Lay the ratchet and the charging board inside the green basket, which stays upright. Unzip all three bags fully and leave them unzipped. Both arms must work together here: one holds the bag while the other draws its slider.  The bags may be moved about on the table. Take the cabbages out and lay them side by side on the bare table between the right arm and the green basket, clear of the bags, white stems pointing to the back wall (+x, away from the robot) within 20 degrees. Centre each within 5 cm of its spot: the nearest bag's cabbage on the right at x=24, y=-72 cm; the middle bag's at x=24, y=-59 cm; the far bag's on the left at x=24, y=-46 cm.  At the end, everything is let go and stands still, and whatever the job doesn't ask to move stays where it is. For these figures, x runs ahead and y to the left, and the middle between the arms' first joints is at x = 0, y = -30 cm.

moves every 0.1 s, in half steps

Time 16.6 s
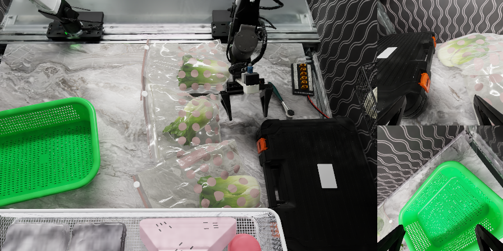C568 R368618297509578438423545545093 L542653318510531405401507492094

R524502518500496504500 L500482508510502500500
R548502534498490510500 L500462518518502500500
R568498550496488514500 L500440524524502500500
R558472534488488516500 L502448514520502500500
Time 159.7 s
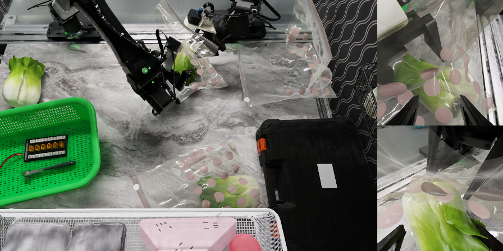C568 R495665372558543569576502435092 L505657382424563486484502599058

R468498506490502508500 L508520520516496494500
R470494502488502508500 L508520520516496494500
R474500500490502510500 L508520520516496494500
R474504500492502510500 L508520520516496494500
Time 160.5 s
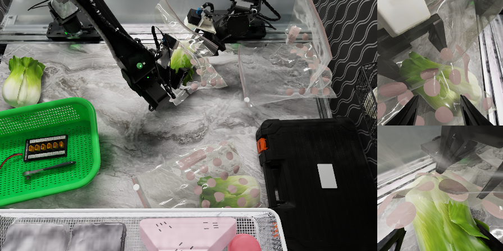C568 R493665374559546567576498435092 L505657382424563486485503599058

R476504500498502514500 L510520520516496494500
R476504500498502514500 L510520520516496494500
R476504500498502514500 L510520520516496494500
R476504500498502514500 L510520520516496494500
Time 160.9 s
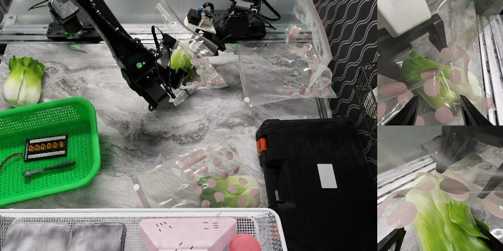C568 R493665374559546567576498435092 L505657382424563486485503599058

R476504500498502512500 L510520520516496494500
R480504500500502510500 L510520520516496494500
R486504502502500508500 L510520520516496494500
R490504502502500508500 L510520520516496494500
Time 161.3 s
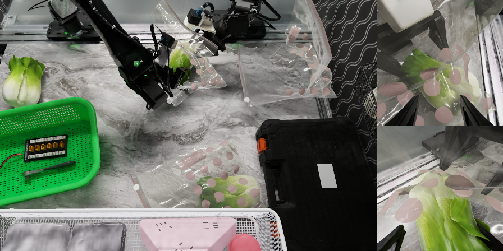C568 R491665373558549565575499434092 L505657382424563486485503599058

R492504504502500506500 L510520520516496494500
R494504502 L510520520516496494500
R496502502 L510520520516496494500
R498502502 L510520520516496494500
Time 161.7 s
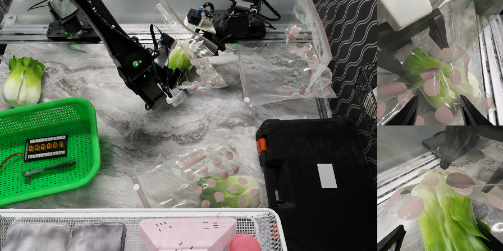C568 R490665373557549565575500434092 L505657382424563486485503599058

L510520520516496494500
L510520520516496494500
L510520520516496494500
L510520520516496494500
R508504504502496502500 L510520520516496494500
R514506506502494502500 L510520520516496494500
R520510506500492500500 L510520520516496494500
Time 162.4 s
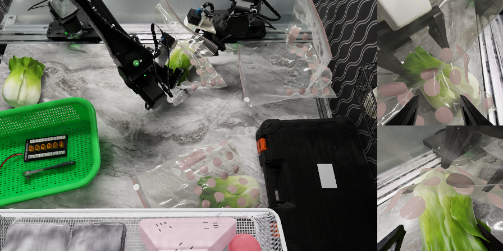C568 R490665373555551566576503435092 L505657382424563486485503599058

R522514506500494496500 L510520520516496494500
R522518506500494492500 L510520520516496494500
R522522506500496492500 L510520520516496494500
R524528506500496492500 L510520520516496494500
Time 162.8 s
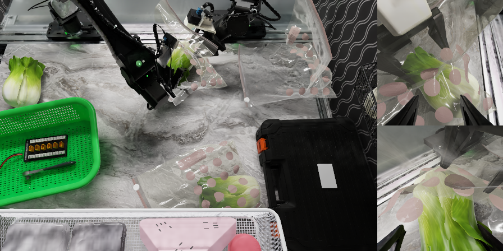C568 R490665373554552567576504435092 L505657382424563486485503599058

R524530508500496492500 L510520520516496494500
R524530508500496492500 L510520520516496494500
R522528506500496492500 L510520520516496494500
R520528506498496492494 L510520520516496494500
